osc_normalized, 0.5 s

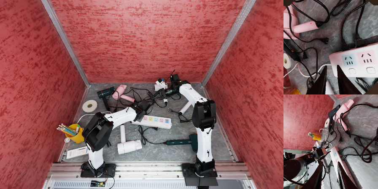R 444 -53 179, -3 89 -46, 50 -38 -78, 35. L 354 93 76, 49 16 -86, -40 -83 -38, 26. Camera -90 44 877, 62 0 -78, 0 -100 0

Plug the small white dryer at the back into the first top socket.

[0.001, 0.002, 0.000, -0.001, 0.013, 0.002, 0.27, 0.134, 0.035, -0.009, -0.171, 0.030, 0.548, 0.45]
